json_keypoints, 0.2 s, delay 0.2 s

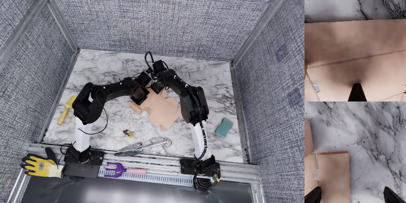R 479 -61 28, 39 8 -92, 75 -61 27, 84. L 370 34 15, 22 -19 -96, 74 -61 29, 0. Camera -106 -50 915, 46 3 -89, 9 -100 2
{"right": {"points": [431.5, -69.9, 138.2, 439.8, -29.2, 14.3, 517.3, -92.3, 42.1]}, "left": {"points": [344.2, 56.9, 130.0, 377.8, 28.0, 18.1, 363.1, 40.2, 12.3]}}

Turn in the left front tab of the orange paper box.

{"right": {"points": [436.2, -80.9, 130.8, 421.1, -14.2, 21.5, 495.4, -71.9, 16.7]}, "left": {"points": [337.0, 61.9, 110.7, 361.8, 39.8, -5.0, 346.6, 52.2, -8.9]}}
